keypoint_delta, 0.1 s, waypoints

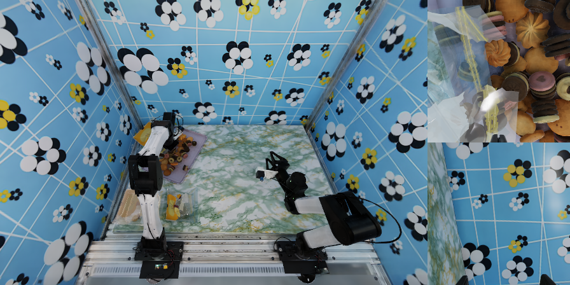R 272 708 486, -32 -4 95, 13 -99 0, 56. L -261 768 601, -23 93 29, 77 35 -53, 2. Camera 886, 0 77 63, 100 1 0

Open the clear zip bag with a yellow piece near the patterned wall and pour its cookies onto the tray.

R500500500501495500499504500 L517501502464476539476472533
